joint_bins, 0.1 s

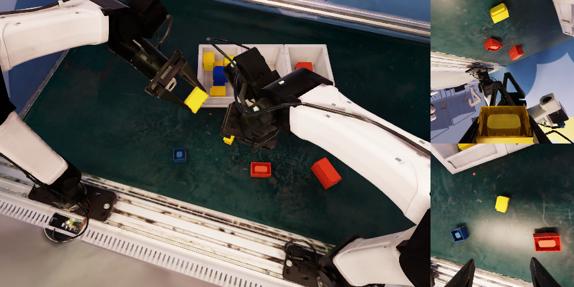R joints 50 88 67 -49 -1 48, 213 -46 136, 19 25 -95, 6 -97 -24, 58. L joints -18 93 67 -54 58 -82, 246 72 182, -18 -83 -53, 88 -38 30, 47. Camera -87 -78 699, 42 13 -90, 28 -96 -1

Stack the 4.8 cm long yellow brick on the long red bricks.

132 131 131 131 130 138 153 128 130 121 139 129 126 4
